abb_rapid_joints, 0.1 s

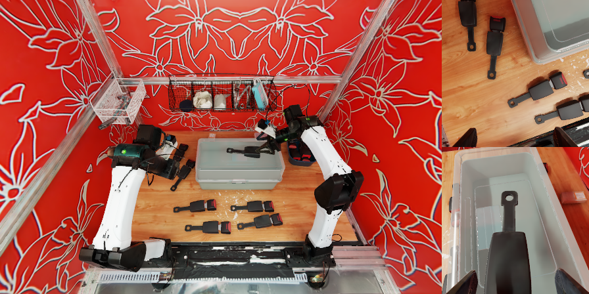R joints 11 111 117 -72 -45 -59, 400 -107 280, 15 75 -64, 98 -19 1, 68. L joints -6 75 97 -88 6 13, 252 265 304, 39 -14 -91, -34 -94 0, 69. Camera -129 66 887, 65 0 -76, 0 -100 0
T_ROB_R: MoveAbsJ [11.2,110.7,116.5,-72.0,-45.5,-58.5], vmax, fine, tool0;
T_ROB_R: g_MoveTo 67.9;
T_ROB_L: MoveAbsJ [-5.8,75.0,97.1,-87.7,5.7,13.4], vmax, fine, tool0;
T_ROB_L: g_MoveTo 69.3;

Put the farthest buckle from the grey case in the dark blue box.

T_ROB_R: MoveAbsJ [11.0,110.8,116.9,-74.3,-46.0,-59.3], vmax, fine, tool0;
T_ROB_R: g_MoveTo 68.5;
T_ROB_L: MoveAbsJ [-6.0,75.2,97.3,-87.9,5.3,13.3], vmax, fine, tool0;
T_ROB_L: g_MoveTo 70.4;
